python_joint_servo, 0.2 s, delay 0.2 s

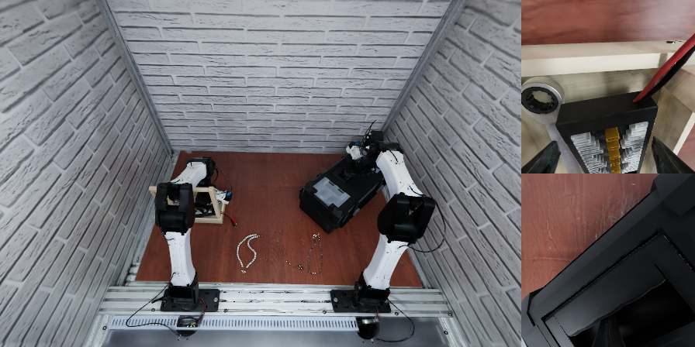R joints -6 115 112 -68 -18 -4, 461 -310 181, 34 27 -90, 4 -96 -27, 0. L joints -2 122 95 -71 -5 90, 374 303 45, -13 9 -99, -99 4 14, 80. Camera -119 65 891, 63 -1 -78, 0 -100 1
right.servo_j([-0.111, 2.011, 1.956, -1.190, -0.313, -0.069])
right.gripper.move(0.000)
left.servo_j([-0.035, 2.136, 1.665, -1.235, -0.089, 1.564])
left.gripper.move(0.080)

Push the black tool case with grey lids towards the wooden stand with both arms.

right.servo_j([-0.033, 2.008, 1.902, -1.092, -0.343, -0.005])
left.servo_j([-0.060, 2.184, 1.953, -1.359, 0.002, 1.396])
left.gripper.move(0.050)
